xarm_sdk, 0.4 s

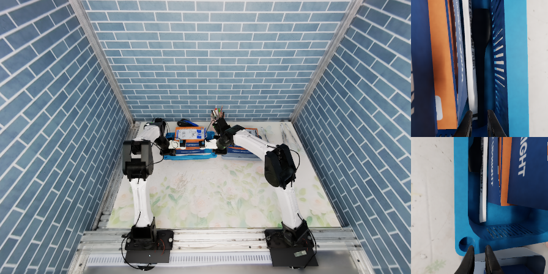R 432 9 93, 25 35 -90, 95 6 29, 13. L 443 245 45, 5 -36 -93, -100 2 -6, 16. Camera -131 69 876, 64 -1 -76, -1 -100 1
right.set_servo_cartesian([431.8, 9.0, 93.2, 162.1, -18.3, 99.7])
right.set_gripper_position(125)
left.set_servo_cartesian([443.1, 245.2, 45.2, -176.4, -21.0, -92.5])
left.set_gripper_position(148)

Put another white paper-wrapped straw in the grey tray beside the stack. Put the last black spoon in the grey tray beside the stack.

right.set_servo_cartesian([425.9, -1.4, 119.5, 160.1, -18.7, 101.5])
right.set_gripper_position(118)
left.set_servo_cartesian([428.6, 271.2, 96.2, -175.6, -21.1, -93.1])
left.set_gripper_position(139)
